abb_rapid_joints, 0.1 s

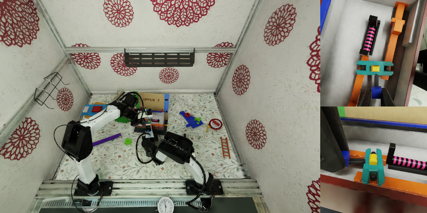R joints 59 126 46 67 55 7, 346 5 74, 99 7 -10, 7 -100 5, 12. L joints -27 108 86 -45 24 53, 361 44 135, 15 -52 -84, -99 -11 -11, 11. Camera -130 -64 879, 64 0 -77, -1 -100 0
T_ROB_R: MoveAbsJ [58.7,126.4,45.8,66.9,54.9,6.8], vmax, fine, tool0;
T_ROB_R: g_MoveTo 12.3;
T_ROB_L: MoveAbsJ [-27.0,107.8,86.0,-45.3,24.0,52.7], vmax, fine, tool0;
T_ROB_L: g_MoveTo 11.0;

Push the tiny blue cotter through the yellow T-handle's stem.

T_ROB_R: MoveAbsJ [58.7,126.6,45.8,66.6,55.0,7.0], vmax, fine, tool0;
T_ROB_R: g_MoveTo 0.3;
T_ROB_L: MoveAbsJ [-26.8,107.5,85.5,-44.4,24.7,53.0], vmax, fine, tool0;
T_ROB_L: g_MoveTo 0.0;
